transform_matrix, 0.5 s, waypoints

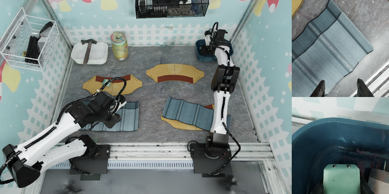R 666 -384 34, 64 12 -76, 19 -98 0, 40. L 142 166 133, 30 -30 -91, -70 -71 0, 42. Camera -169 4 902, 48 1 -88, -1 -100 -2
right matrix: 0.744 0.187 0.642 0.666 0.143 -0.982 0.119 -0.384 0.653 0.003 -0.757 0.034; gripper: 0.040
left matrix: 0.647 -0.702 0.297 0.142 -0.637 -0.712 -0.295 0.166 0.419 0.002 -0.908 0.133; gripper: 0.042

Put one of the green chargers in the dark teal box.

right matrix: 0.742 0.184 0.645 0.665 0.143 -0.983 0.115 -0.384 0.655 0.007 -0.755 0.037; gripper: 0.014
left matrix: 0.647 -0.700 0.303 0.142 -0.637 -0.714 -0.290 0.166 0.419 -0.005 -0.908 0.133
